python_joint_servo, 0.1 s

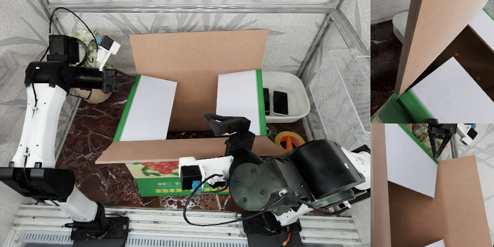R joints 105 73 110 -77 63 -34, 90 -60 476, 77 56 -29, 42 -11 90, 93. L joints -3 93 113 -69 57 13, 346 143 398, 31 -85 -42, -73 -50 47, 0. Camera -143 -19 878, 56 1 -83, -3 -100 -3
right.servo_j([1.829, 1.267, 1.913, -1.342, 1.098, -0.594])
right.gripper.move(0.093)
left.servo_j([-0.058, 1.629, 1.975, -1.206, 0.991, 0.227])
left.gripper.move(0.000)

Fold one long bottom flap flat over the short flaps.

right.servo_j([1.634, 1.340, 2.064, -1.231, 1.073, -0.623])
left.servo_j([-0.062, 1.620, 1.961, -1.264, 0.965, 0.241])
